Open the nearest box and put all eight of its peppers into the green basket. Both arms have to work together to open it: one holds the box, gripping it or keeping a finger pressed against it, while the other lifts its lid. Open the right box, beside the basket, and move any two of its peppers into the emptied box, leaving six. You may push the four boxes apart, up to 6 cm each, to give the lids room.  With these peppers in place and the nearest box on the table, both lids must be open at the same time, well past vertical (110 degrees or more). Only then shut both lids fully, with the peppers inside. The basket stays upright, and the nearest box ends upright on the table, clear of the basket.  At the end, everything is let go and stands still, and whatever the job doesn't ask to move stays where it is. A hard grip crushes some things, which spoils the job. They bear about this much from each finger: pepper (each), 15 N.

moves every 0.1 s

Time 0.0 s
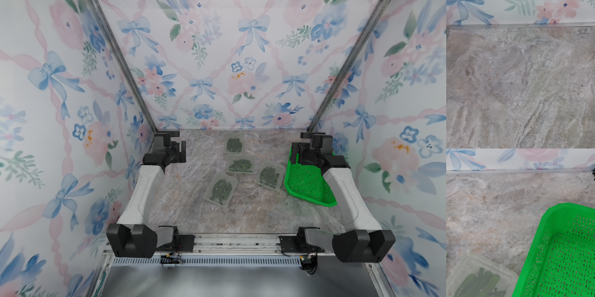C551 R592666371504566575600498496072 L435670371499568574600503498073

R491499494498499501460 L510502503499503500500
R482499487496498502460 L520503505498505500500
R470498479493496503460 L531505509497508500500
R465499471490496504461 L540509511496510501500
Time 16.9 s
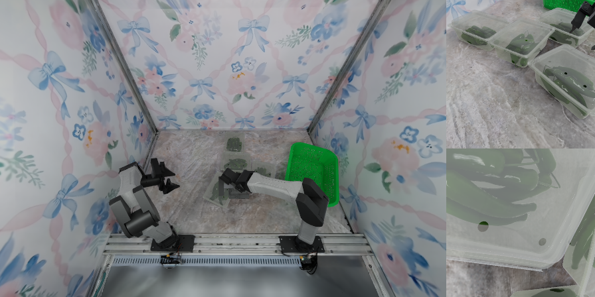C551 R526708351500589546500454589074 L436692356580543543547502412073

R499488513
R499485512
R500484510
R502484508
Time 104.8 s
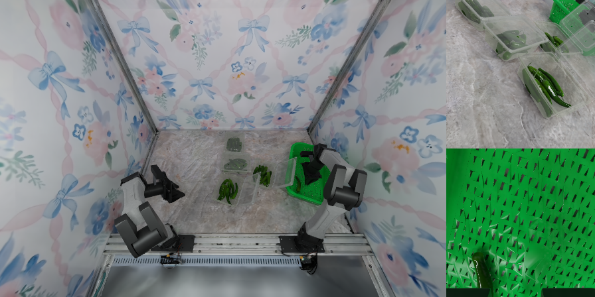C551 R618718359501600509600499496011 L444694340578543545561463429074

R501507499501500499516
R501506499500500499510
R501505499
R501505499
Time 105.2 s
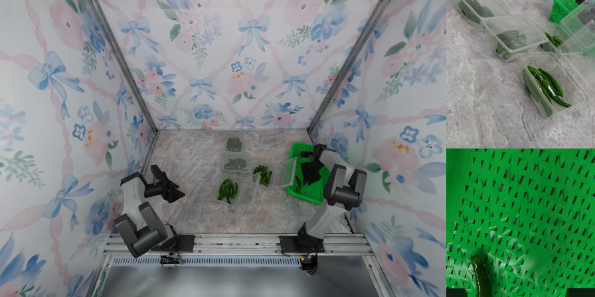C551 R618718359502600509600499496025 L444694340578543545561463429074

R500504499
R500503498
R500502499500500500504
hold
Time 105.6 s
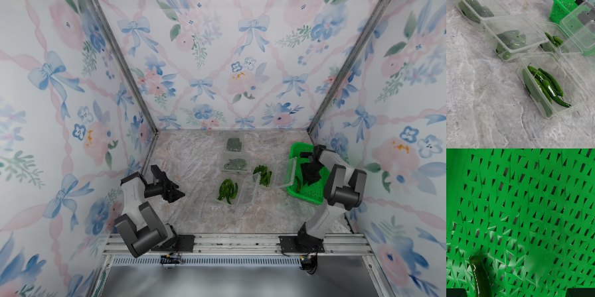C551 R618719359502600509600499496025 L444694340578543545561463429074

hold
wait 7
R500488500
R500477500
R498463499
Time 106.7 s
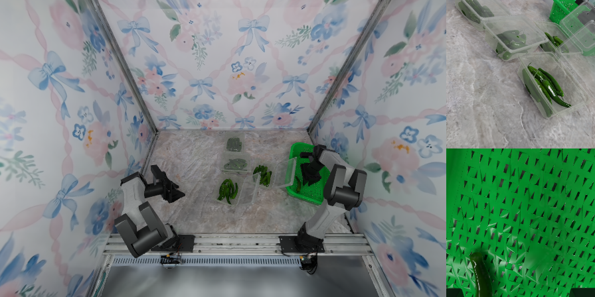C551 R618718359501600508600499496027 L444694340578543545561463429074

R497452500
R491446495503500499506
R484444490503501499506
R479446485508502499500
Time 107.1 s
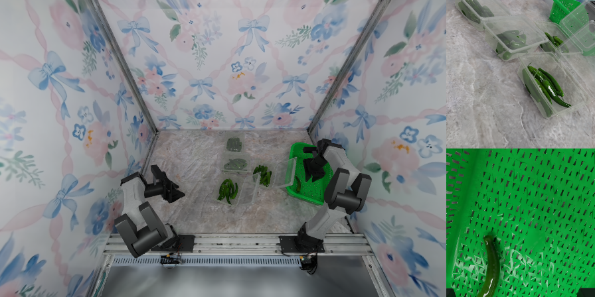C551 R617705358502599511600498496033 L444694340578543545561463429074

R475448485512503500500
R472451484515503500500
R470455483515504501500
R468460483514504502500
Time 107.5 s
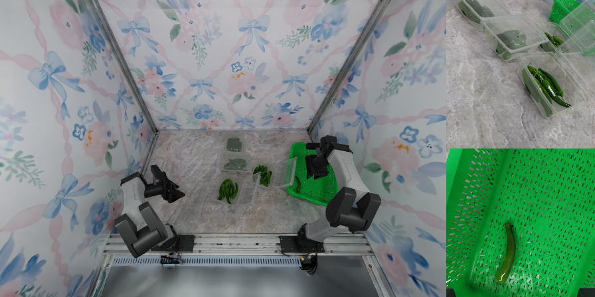C551 R611690355507596526600495493033 L444694340578543545561463429074

R467463483513504502500
R465466482513503503500
R464467482513503503500
R463469481512504502500
